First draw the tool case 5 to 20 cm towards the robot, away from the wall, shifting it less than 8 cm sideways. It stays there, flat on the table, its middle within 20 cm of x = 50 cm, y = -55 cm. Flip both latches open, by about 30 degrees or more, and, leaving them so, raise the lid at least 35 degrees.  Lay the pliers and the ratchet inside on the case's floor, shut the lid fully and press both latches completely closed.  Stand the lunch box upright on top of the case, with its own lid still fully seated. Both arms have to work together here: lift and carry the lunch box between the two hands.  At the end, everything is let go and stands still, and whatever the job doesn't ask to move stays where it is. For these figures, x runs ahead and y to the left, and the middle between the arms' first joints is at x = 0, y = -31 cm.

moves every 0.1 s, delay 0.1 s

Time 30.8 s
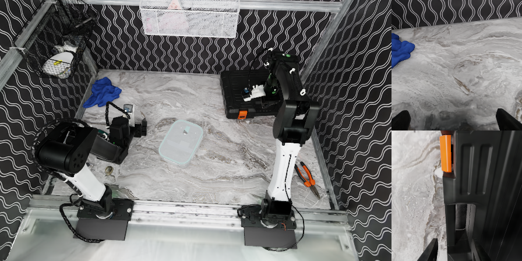C558 R577687405501600508494492599037 L432696392502538592599509494093

R499533501
R499533503
R500528506505501500500
R500524506506501500500
R501514502506501500500
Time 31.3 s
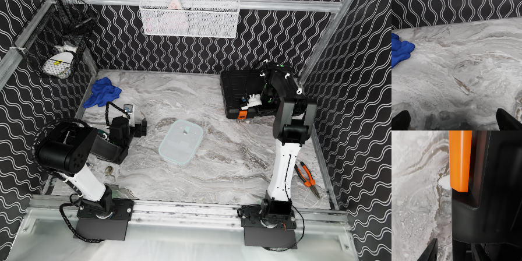C558 R577703402502600504494496600037 L432696392502538592599509494093

R499505498506501501500
R492498484504501503500
R485494472502501504500
R480493460499501504500
R477494449495502504500
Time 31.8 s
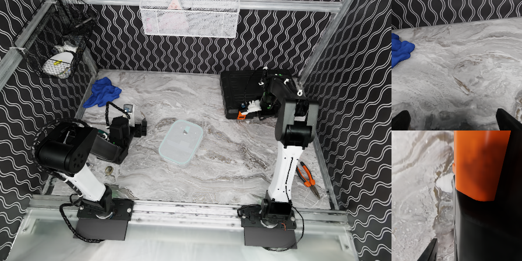C558 R577706399504599511495489599037 L432696392502538592599509494093

R477494443493502504500
R478495441492502504500
R480496441492503504500
R480497441492503504500
R481498441491503504500
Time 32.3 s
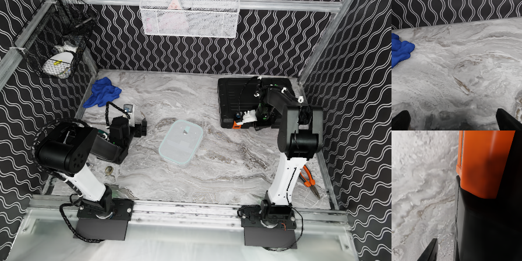C558 R571705385503600509496491600037 L432696392502538592599509494093

R481499440491503504500
R485499452491503504500
R490499464492503503500
R495495488497503502500
R499491504502503501500
